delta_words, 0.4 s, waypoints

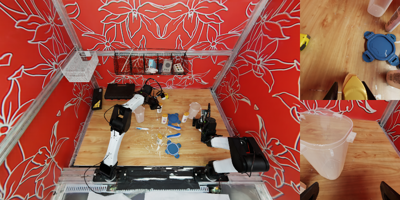R 382 791 486, 13 43 89, 99 -14 -8, 94. L 74 788 602, 68 72 16, 24 -1 -97, 34. Camera 873, 0 76 65, 100 0 0

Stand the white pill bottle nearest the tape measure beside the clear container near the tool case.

R right 0 open 1 L down 4 tipaway 0 close 22
